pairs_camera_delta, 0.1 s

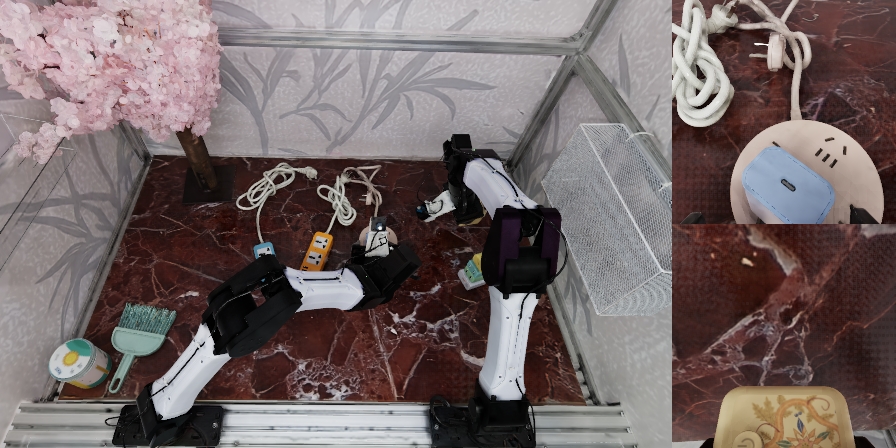R 332 -34 976, 32 37 87, -21 -87 44, 58. L 92 52 922, 2 -46 89, 100 2 -1, 63. Camera 854, 2 -57 -82

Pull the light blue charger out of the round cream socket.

R: position x=+6 y=+32 z=+11 rotation rx=-6.5 ry=+1.0 rz=-2.5 grip=-13 | L: position x=-9 y=-2 z=-18 rotation rx=+1.2 ry=-1.8 rz=-0.4 grip=+1
